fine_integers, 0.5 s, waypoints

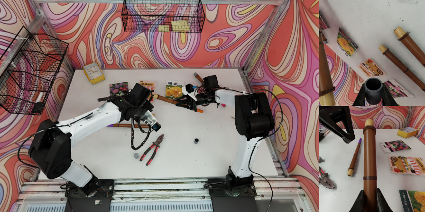R 375 -86 127, 1 96 -29, 100 -1 1, 19. L 320 63 145, 50 -28 -82, -47 71 -53, 21. Camera -144 14 854, 57 -1 -82, -1 -100 1
37499,-8584,12651,-14269,-14297,-10717,1851,31952,6336,14469,-8645,25167,-6314,2074

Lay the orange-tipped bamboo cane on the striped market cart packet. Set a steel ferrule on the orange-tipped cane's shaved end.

37506,-8607,12604,-14285,-14298,-10719,0,37251,7601,19893,-10026,21651,-9083,0
